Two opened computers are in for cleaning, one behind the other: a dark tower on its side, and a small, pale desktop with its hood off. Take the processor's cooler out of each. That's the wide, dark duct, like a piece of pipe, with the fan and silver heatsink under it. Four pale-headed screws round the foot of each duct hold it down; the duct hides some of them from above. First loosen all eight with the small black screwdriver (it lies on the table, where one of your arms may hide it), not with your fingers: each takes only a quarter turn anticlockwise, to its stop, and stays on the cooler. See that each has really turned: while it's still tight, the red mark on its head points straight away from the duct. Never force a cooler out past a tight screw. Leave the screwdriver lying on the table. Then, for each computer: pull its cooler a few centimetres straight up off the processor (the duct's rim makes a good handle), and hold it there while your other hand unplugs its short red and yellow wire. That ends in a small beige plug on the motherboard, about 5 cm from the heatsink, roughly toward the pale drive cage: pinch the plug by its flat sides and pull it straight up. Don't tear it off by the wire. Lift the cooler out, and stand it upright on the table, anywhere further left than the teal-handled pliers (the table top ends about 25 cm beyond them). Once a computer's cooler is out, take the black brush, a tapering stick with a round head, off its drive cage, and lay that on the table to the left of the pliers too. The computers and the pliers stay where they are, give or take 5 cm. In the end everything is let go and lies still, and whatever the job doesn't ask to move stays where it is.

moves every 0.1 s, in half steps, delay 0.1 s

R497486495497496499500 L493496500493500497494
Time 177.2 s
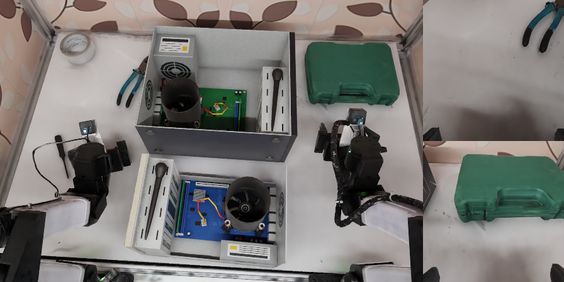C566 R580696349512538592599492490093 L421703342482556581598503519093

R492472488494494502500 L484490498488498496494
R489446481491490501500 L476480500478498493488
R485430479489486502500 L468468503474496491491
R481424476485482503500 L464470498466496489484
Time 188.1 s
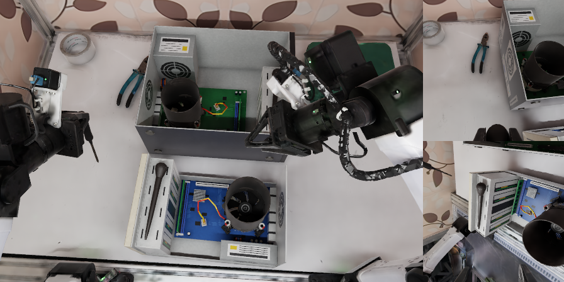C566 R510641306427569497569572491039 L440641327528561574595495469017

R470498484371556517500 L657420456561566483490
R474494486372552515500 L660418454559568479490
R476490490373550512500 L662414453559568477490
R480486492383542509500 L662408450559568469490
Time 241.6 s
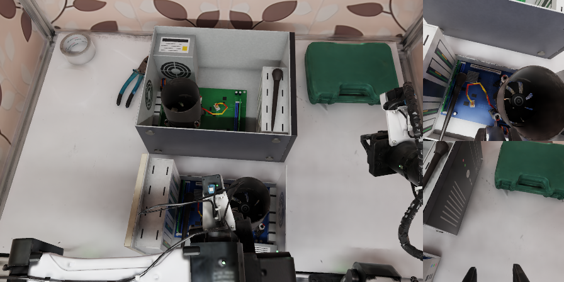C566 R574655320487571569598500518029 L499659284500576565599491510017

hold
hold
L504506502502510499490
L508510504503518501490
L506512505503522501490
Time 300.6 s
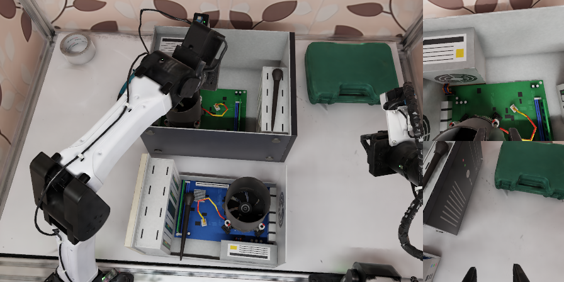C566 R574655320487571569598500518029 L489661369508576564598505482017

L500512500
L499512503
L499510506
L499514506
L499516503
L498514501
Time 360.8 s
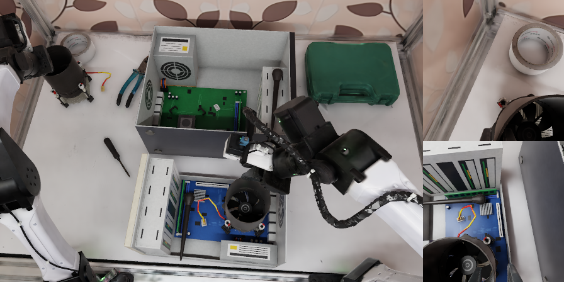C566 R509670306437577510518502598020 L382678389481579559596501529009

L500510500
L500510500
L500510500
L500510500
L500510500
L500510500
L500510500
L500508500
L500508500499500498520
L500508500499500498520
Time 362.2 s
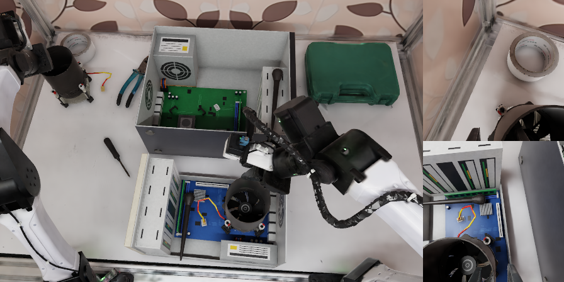C566 R509670306437577510518502598020 L382677390481576562596500529027

L501474487492498498500
L502428492494498499500
L501390497
L503378493
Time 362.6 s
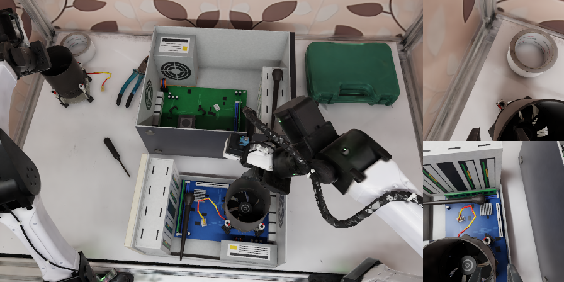C566 R509670306437577510518502598020 L381668390481577561596500529027

L525410466492500496500
L547448441484502491500
L580488412479504487500
L604482393487506487500
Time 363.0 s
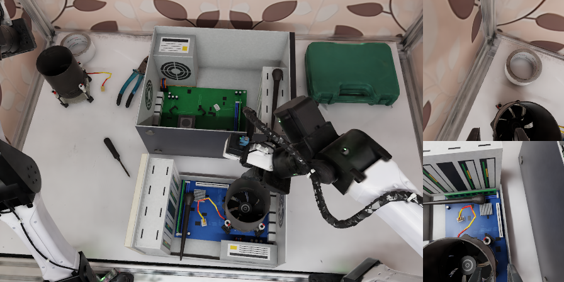C566 R509670306437577510518502598020 L384658386482579558595499530027

L632462374495508489500
L638444372505508489500
L636448373508508490500
L630460375507506488500
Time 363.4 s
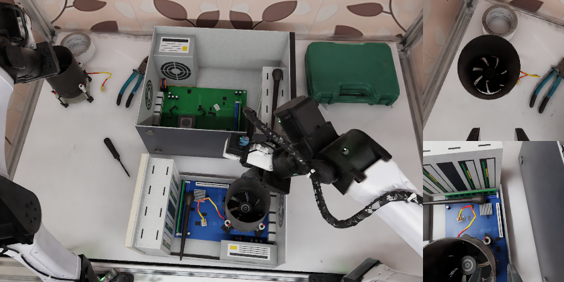C566 R509670306437577510518502598020 L406656365492583555597494523027

L627472377505504489496
L626478376502502489500
L624482370499500488500
L620484367497498488500
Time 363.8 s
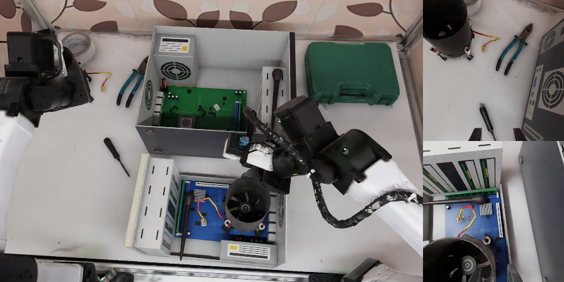C566 R509670306437577510518502598020 L429652346501583556598488516024

L615488364495496489500
L611494361495496489500
L607498362493494490500
L601498364493490490500
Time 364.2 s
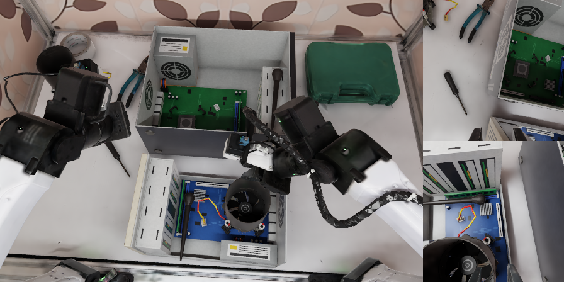C566 R509670306437577510518502598020 L454650325512583554598481508024

L594498371494488492495
L587498375494486492495
L571502391497482492500
L562508410500482493500
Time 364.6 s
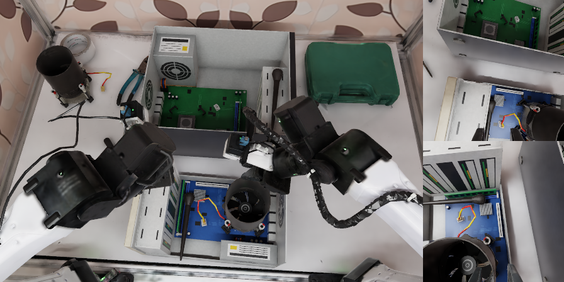C566 R509670306437577510518502598020 L475651303519585549597476503020

L546536432502480496500
L537556448503482498500
L522564465506482501500
L519558478507484500500
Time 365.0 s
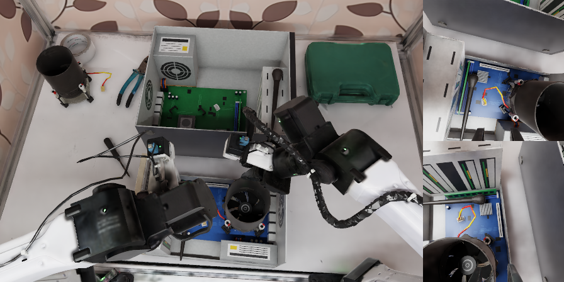C566 R509670306437577510518502598020 L483660291518586548597476507020

L510528493508488497500
L501508502508490497500
L496496508509494499500
L492496506508496502500
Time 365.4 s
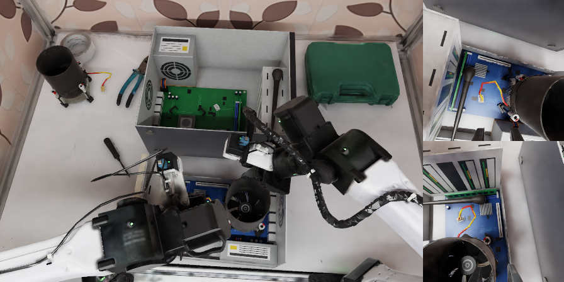C566 R509670306437577510518502598020 L486664290518585549596474511020

L491498504507498503500
L489500502505498504500
L490500500505500504500
L491498501
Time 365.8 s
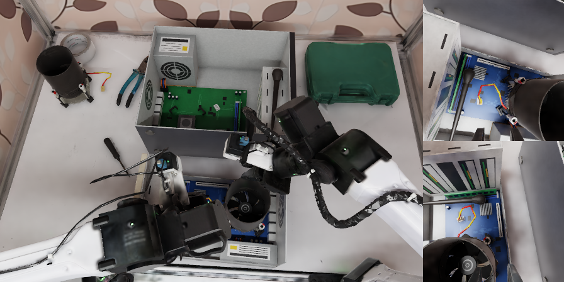C566 R509670306437577510518502598020 L486664291517584551596474512020

L493498500
L493498500
L494498499
L496498498
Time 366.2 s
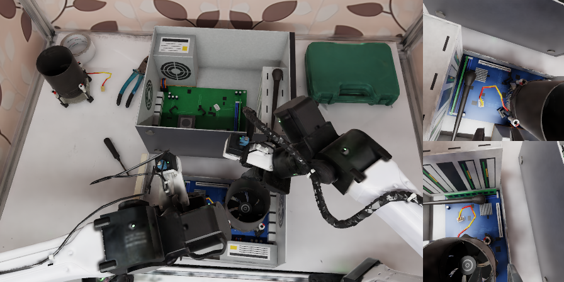C566 R509670306437577510518502598020 L485664291516584552596475511020

L497496499
hold
hold
hold
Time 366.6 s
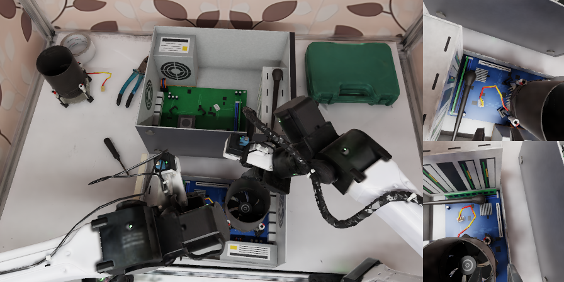C566 R509670306437577510518502598020 L485663291516584552596474511020

hold
R503518498
R505534494
R505548494
R505552494
R503542498
R501538502505500504500
